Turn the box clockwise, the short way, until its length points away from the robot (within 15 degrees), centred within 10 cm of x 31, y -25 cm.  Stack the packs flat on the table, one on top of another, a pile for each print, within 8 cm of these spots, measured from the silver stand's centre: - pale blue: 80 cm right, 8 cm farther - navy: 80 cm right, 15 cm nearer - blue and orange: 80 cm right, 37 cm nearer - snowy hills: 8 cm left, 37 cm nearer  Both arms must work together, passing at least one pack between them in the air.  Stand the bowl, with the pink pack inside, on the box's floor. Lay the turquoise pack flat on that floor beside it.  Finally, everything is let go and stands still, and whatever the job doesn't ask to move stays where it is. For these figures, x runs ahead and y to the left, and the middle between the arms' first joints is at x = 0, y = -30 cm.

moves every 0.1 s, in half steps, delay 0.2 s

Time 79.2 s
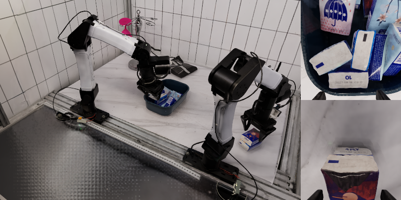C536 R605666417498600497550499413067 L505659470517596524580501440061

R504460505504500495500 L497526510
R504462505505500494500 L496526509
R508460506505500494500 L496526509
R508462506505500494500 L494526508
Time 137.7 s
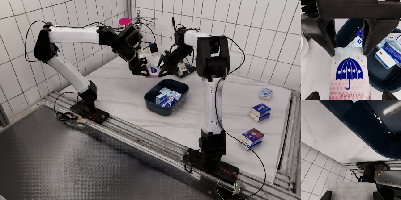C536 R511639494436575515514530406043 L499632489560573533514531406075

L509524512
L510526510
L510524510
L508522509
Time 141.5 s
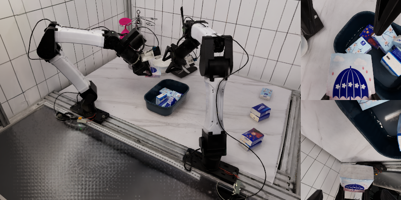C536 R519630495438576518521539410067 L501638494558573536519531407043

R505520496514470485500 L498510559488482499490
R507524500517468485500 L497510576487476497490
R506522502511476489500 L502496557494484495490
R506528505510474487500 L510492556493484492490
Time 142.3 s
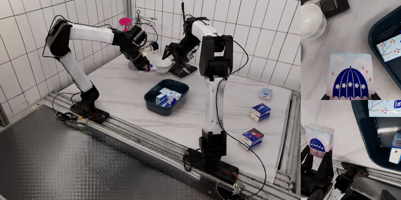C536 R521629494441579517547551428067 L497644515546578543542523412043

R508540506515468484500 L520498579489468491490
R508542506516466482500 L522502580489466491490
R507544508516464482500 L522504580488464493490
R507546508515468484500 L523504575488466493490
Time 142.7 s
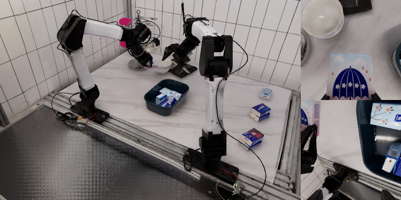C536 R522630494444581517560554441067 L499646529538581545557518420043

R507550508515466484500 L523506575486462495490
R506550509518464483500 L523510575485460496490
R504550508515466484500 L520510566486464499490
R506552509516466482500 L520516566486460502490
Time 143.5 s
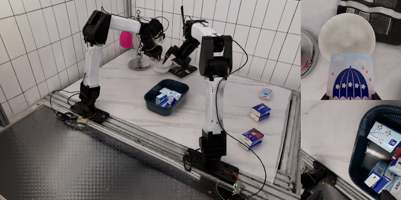C536 R524635496449584519579554472067 L511649553528584546581505441044

R502542507517466485500 L522522550484460505490
R501538508522462484500 L524528544482460507490
R503542510525458481500 L524532538478458509490
R504548508529454479500 L513526525483468509490
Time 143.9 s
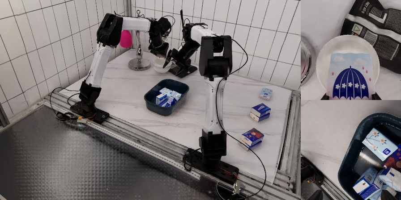C536 R525638496452585520586551489067 L519651564521587545590500456044

R504542508531452479500 L490528500486478512490
R504540508534450478500 L469526478486486515490
R504532511536450480500 L474514485493492512490
R503528512539450479500 L479510491496494509490
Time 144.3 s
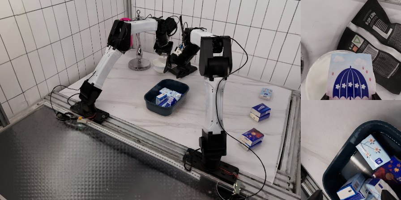C536 R526644497455587521589543511067 L524654569516589543595498469044

R503528512539448479500 L485508493498496509490
R503532512539448479500 L486506495497496508490
R503532512537450481500 L491506496498498506490
R501524511529462485500 L496504499
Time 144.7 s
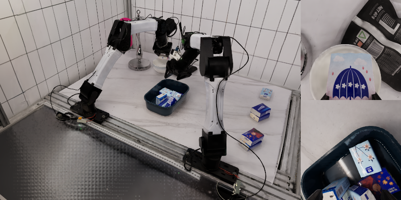C536 R528649498458587525587532537067 L521655568513590541596500471044

R501520511527466485500
R501514511525470487500 L503500502
R502518507523470487500 L505500504
R501518506519474489500 L504502501
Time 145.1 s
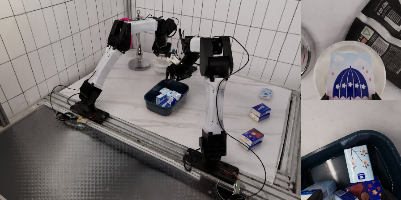C536 R528654499459587529581520555067 L520655568510591541596502472044

R502518507517476491500 L503504500
R504518505517476491500 L501504498
R503522502519476489500
R502516501514480491500
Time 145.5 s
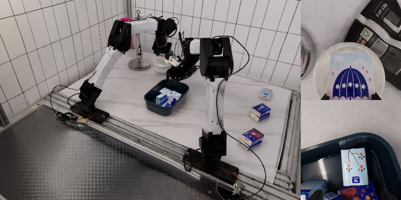C536 R529656499459586531575511566067 L520655568510591541596502472044

R500508503511486496500
R501502506508492496500
R499502502506494499500
hold
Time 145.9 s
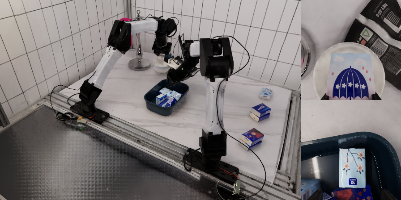C536 R529658499460586533569505572067 L520655568510591541596502472044

R500504497
R498502496
hold
hold
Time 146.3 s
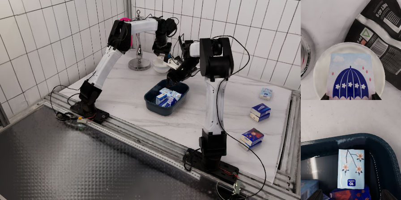C536 R529658500460585533568504573067 L520655568510591541596502472044

hold
hold
hold
hold
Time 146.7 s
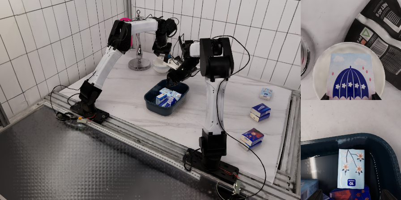C536 R529658500460585534568503573067 L520655568510591541596502472044

L496508502
L490516503
L490526503
L495520506
L503506510505500494490
L506492512508500493490
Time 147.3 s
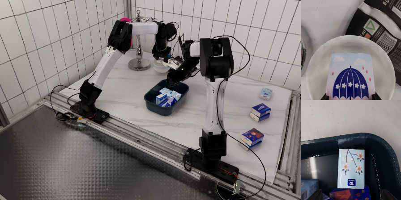C536 R529658500460585534568503573067 L519662567508592538596504472044

L504488511508500493490
L503488510506500492490
L501490508505500494490
L501486508505500494490
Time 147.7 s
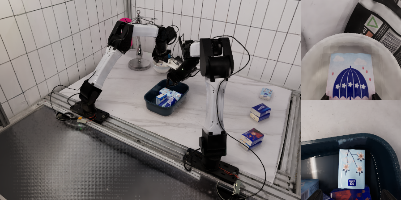C536 R529658499459585534568503574067 L520666567508592539596503472044

L503484510505500494490
L501482508505500494490
L500480507505500494490
L498478506504500495490
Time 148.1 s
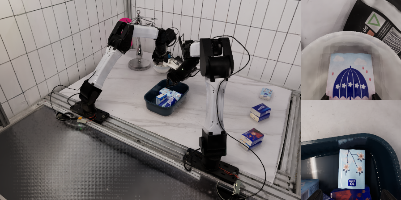C536 R529658499459585534568503574067 L520668567509592539596503472044

L500472507504500495490
L500470507504500495490
L500470507504500495490
L500472507504500495490
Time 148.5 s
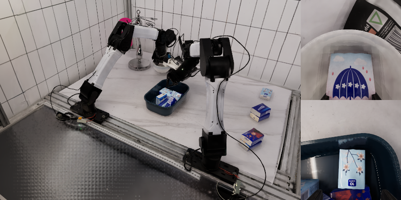C536 R529658499459585534568503574067 L520669567509592539596503472044

L501472506504500495490
L501474506504500495490
L502476504
L502484501
L502494501
hold
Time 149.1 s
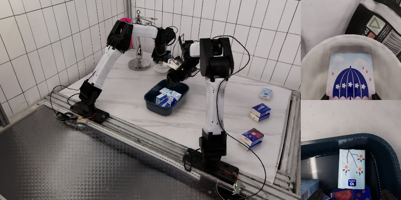C536 R529658499459585534568503574067 L519666568510591540596502472044

hold
hold
R496504505 L500502500500500500515
R492508507 L500502500500500500515
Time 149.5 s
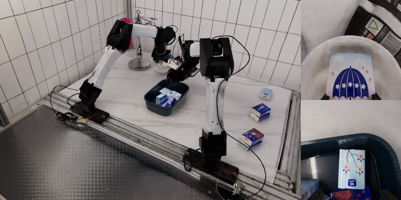C536 R529658499459585534568503574067 L520666568511591541596501472044

R488512509498502499500 L499478494500500500511
R486516515500504500500 L497454490
R479532521 L495428484
R474550528 L494410478
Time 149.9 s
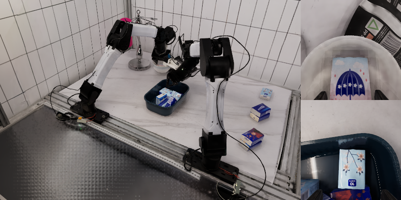C536 R528658500459585534568504573067 L520665568511591541596501472057

R480552523 L493434477
R480568523495504496500 L490468480
R482572524495504496500 L490502480495500506500
R479574527495504496500 L493518482494500508500
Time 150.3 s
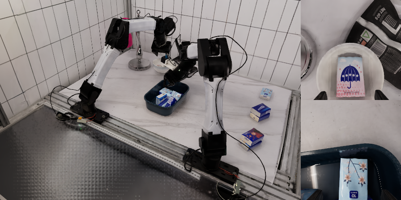C536 R525660502458584535568503574067 L520652568513589543596499472057

R482570524496504495500 L497516485495500506500
R486558522498504496500 L498516486496500505500
R490548523501504496500 L500514490
R491546521499504494500 L498514493
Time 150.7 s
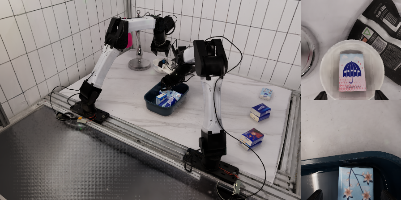C536 R522668504458584533568505573067 L519651567512590542596500472057

R494548518498504496500 L497510498
R492548517496504495500 L497506500
R492544517498504496500
R491542518499504494500
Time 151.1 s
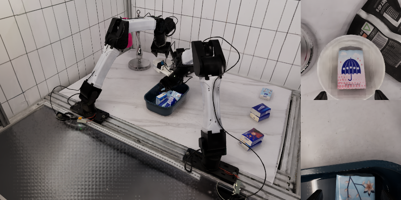C536 R520671505458584534568505573067 L519653565511591540596501471057

R492536517
R496532515
R499528514
R500528513
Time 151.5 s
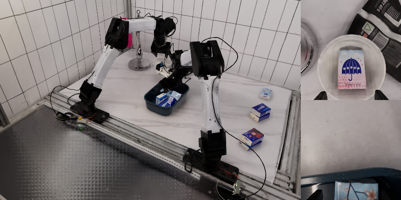C536 R519673506458584534568505573067 L519653565511591541596501472057

R500528513
R500524510
R498510509
R498496509
